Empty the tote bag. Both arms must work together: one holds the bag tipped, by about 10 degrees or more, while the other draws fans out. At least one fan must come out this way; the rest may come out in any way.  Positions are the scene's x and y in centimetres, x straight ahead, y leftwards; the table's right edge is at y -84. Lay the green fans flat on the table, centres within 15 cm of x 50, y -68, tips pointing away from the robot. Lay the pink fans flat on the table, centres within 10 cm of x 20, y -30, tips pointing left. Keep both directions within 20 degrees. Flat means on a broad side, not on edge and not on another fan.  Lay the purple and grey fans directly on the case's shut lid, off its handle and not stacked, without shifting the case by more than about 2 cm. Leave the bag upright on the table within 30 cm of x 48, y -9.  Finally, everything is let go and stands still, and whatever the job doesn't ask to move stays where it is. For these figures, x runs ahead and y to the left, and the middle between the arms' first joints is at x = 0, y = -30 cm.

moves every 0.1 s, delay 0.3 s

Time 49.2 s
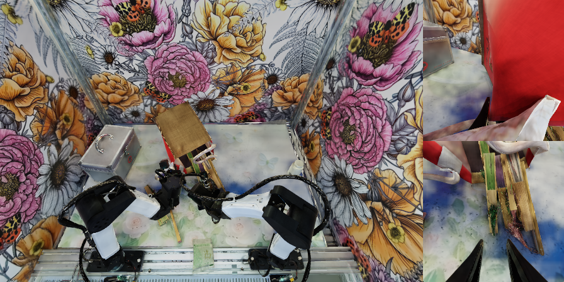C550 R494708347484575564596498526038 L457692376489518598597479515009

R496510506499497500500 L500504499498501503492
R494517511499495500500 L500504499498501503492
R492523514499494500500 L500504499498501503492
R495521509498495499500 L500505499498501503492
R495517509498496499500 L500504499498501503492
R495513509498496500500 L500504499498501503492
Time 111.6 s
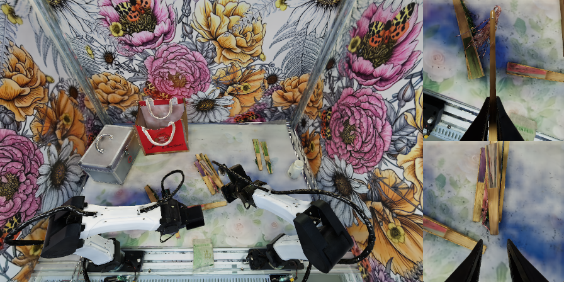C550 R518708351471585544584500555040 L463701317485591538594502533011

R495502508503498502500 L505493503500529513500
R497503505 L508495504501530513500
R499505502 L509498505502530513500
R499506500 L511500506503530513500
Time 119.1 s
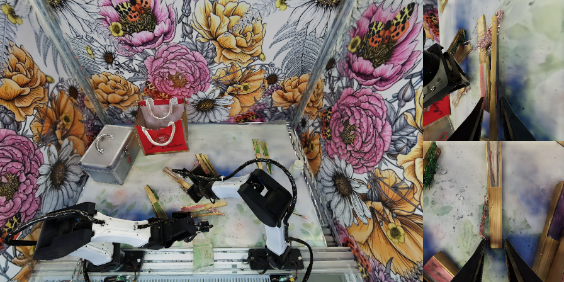C550 R478718355459584534564500577032 L479714323533571562507564423033

R514458502501505500500 L502490498
R531472500498508498500 L502485498
R541478500497511496500 L503482498
R548482501497513496500 L504479498
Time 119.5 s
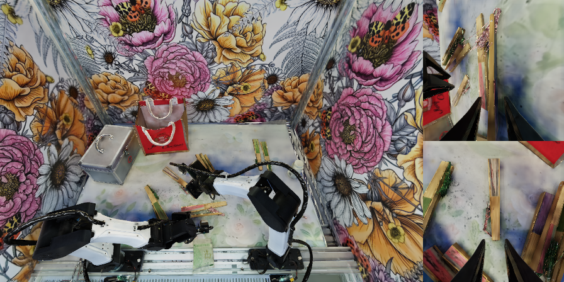C550 R477707355458584535564500577032 L479714322532572562506564423038

R551488500497513496500 L504479498
R551494498497513496500 L502481498
R552498499497514495500 L502477497494500498500
R551499500498514496500 L502473497488500498500
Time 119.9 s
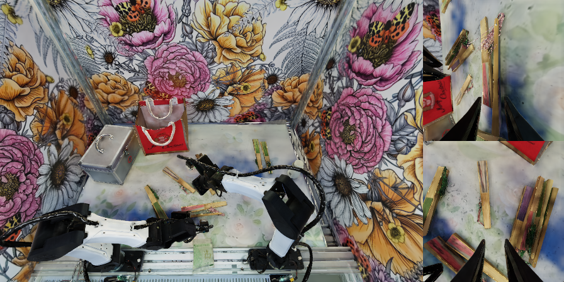C550 R487700356461585536570501571032 L479711322532571562507564423038

R549499500498514496500 L502470496483500497500
R548505500498514496500 L497475497481497496500
R545510501498513497500 L490484494480495497500
R543514500498513497500 L486491492480494497500
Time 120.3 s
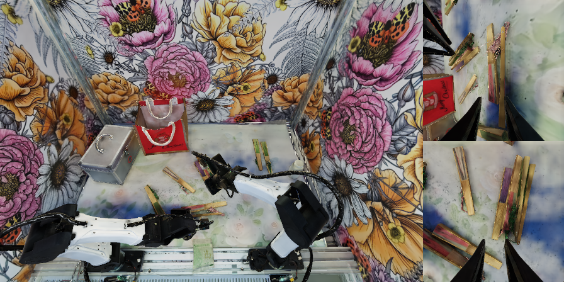C550 R502701356469587537579502561032 L480704323533573560508561421038

R529508501500509498500 L481493495480489495500
R513498503503505499500 L479492498480485492500
R503490506505503500500 L476491501480481490500
R502489506505502501500 L477491502481480489500
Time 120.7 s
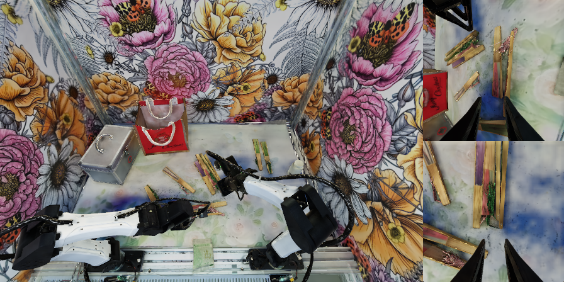C550 R516707355477591536586502550032 L477699325532580551517548414038

R502490504504502500500 L478490502481479489500
R502491504503502500500 L478490502481480489500
R503493503 L480489502482479489500
R502496502 L481489502484478488500
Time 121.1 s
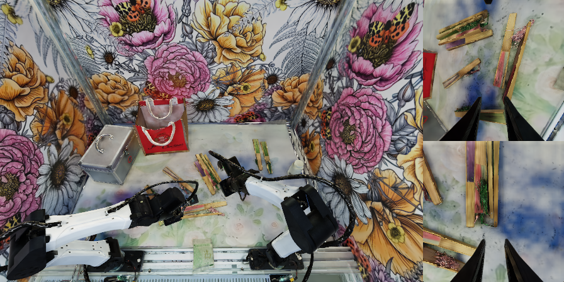C550 R518708355478590537588501548032 L468698328528585544538532413038

R501497501 L484490503486477489500
R501498501 L486491505488476489500
L489491507491475490505
L491491509493474491505
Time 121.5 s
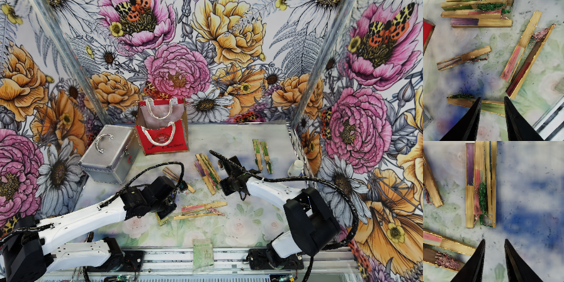C550 R518706356479589539588500547032 L460697332526588539560517422038

L492492510496473492506
L493493513497472493500
R499498501 L492495515499470495505
R499498501 L492495518500469496500
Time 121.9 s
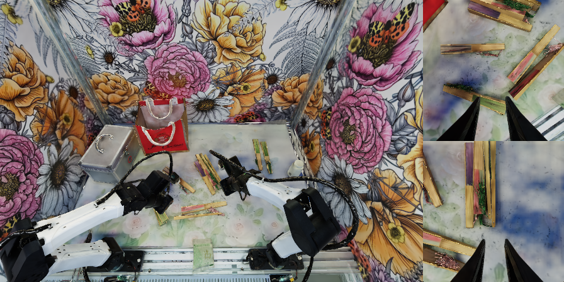C550 R518706356479590539588500547032 L456696336523589539579507439043

L493494520502469496505
L494494521503469497500
L496494521504468497505
L497495522505468497500
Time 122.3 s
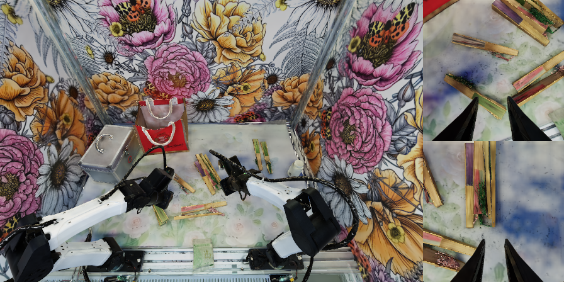C550 R518706356479590539588500547032 L454696340515589543593503462048

L498496522505468498500
L499497521505468498500
L502498521505469499500
L501500519505469499500
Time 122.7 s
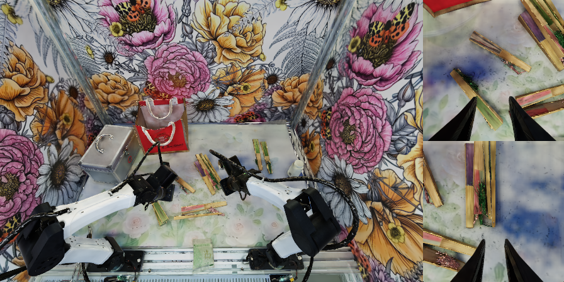C550 R518706356479590539588500547032 L452697347502588547600503491053

L503503518504469500505
L504505517503468501505
L506506517502468502500
L506507516502468502500
